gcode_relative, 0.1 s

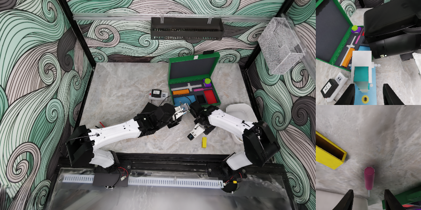R 230 -203 52, 21 -25 -95, 76 65 0, 45. L 242 -36 205, 61 -58 -54, -79 -50 -36, 40. Camera -159 45 956, 50 3 -86, 3 -100 -1

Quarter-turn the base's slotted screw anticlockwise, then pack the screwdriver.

T1 G91 G1 X0.0 Y0.0 Z0.0 A0.0 B0.0 C0.0 S44.4
T2 G91 G1 X-0.1 Y-0.5 Z1.6 A-0.5 B-0.4 C-0.2 S40.7
